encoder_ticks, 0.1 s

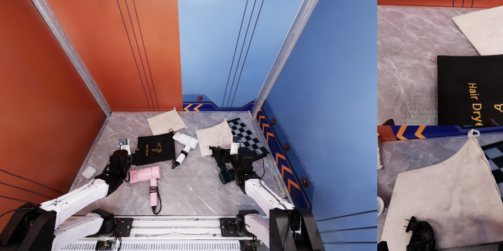R joints 2 69 21 22 -6 5, 351 -275 119, 90 14 -42, 9 -99 -13, 94. L joints -18 69 23 16 -23 -10, 339 261 111, 88 12 -46, 12 -99 -3, 72. Camera -55 -63 793, 65 0 -76, 0 -100 -1
2069,2832,2293,2297,1974,2105,94,1841,2834,2308,2234,1788,1930,72

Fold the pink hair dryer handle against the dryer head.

2097,2744,2371,2065,1846,2080,94,1735,2742,2374,1918,1728,1767,72
